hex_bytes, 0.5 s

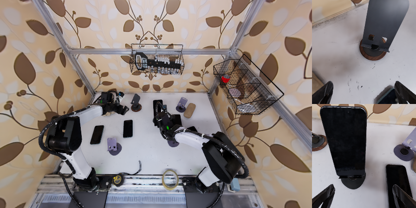R 51 676 437, -4 55 83, 100 -3 7, 91. L -258 695 542, 34 73 58, 86 0 -51, 92. Camera 801, 0 77 64, 100 0 0

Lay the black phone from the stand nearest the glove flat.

7466D293D8B485B78501061474E65987C7BA725000
